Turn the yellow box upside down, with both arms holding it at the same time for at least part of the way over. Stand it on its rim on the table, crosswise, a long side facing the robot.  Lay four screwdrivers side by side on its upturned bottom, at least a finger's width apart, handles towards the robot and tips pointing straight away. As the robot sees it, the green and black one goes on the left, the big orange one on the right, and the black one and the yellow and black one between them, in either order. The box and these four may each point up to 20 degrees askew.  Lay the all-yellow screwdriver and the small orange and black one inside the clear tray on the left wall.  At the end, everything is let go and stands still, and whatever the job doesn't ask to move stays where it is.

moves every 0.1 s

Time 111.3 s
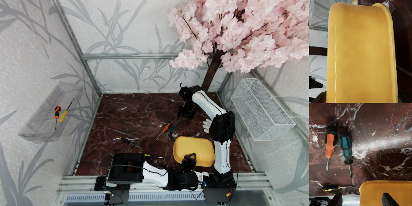C549 R544686367481596481595512470049 L556697310562537569495589456076

R504500492496500498500 L496505502
R502500495 L498502501
R501500497
hold
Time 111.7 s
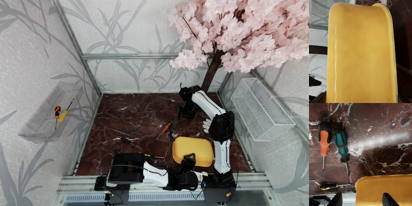C549 R545686366483596478595510470049 L556698310561538569494589455076

hold
hold
hold
L501498500
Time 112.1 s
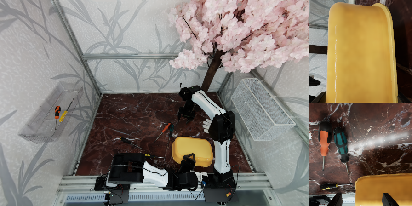C549 R545686366483596478595510470049 L555698310561539569494589455076

L501498500
L501498500
R499499501 L501498500
R499498502 L501498500
R499498502 L501498500
R493503509503501501495 L502502500500500497490
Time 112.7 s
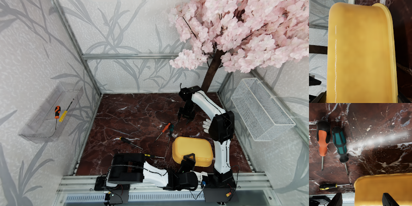C549 R545686365483596478595510470049 L555698310561539569494589455076

R486508517505503502495 L504506500499500495490
R473523522505502502500 L500518501499500497490
R463537526504502501500 L495532502499500501490
R463546516500500500500 L492533502
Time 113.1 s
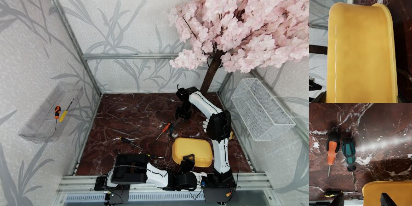C549 R539692370482597481595512469045 L555703310561539569495589455076

R470547505498499499500 L493526501
R483532499 L497516501499501500490
R492522496498501499500 L499511501499501500490
R496514498 L498507503499499500514
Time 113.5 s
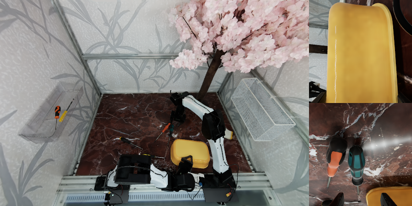C549 R534701369484597480595510471045 L554707310560540569493589455077

R497509499 L497504506499498500510
R497507500 L495505499499498501507
R498506499 L493506493
R498506499 L490507486500499507500
